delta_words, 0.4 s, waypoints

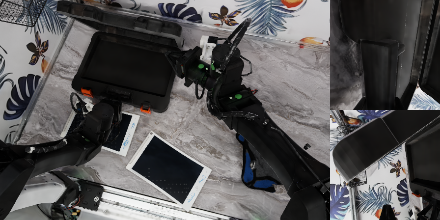R 12 507 342, -73 23 65, 16 97 -16, 0. L -172 707 286, 15 52 84, 13 -85 51, 30. Camera 752, 0 94 33, 100 0 0

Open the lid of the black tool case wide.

R right 6 down 21 away 51 tipnear 1 L right 6 up 4 near 1 cw 2 tipright 1 close 10
